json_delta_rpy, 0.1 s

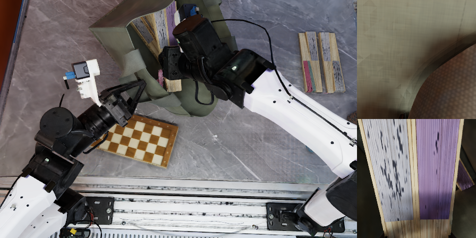R 345 54 217, 53 49 -69, 31 -87 -38, 48. L 257 120 252, 72 -69 -2, -43 -47 77, 18. Camera -2 22 817, 31 2 -95, 3 -100 -1

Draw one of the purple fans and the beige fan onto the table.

{"right": {"position": {"x": -5.5, "y": -6.8, "z": 5.3}, "rotation": {"roll": -0.7, "pitch": 0.1, "yaw": 1.1}, "grip": 0.05}, "left": {"grip": 0.00}}
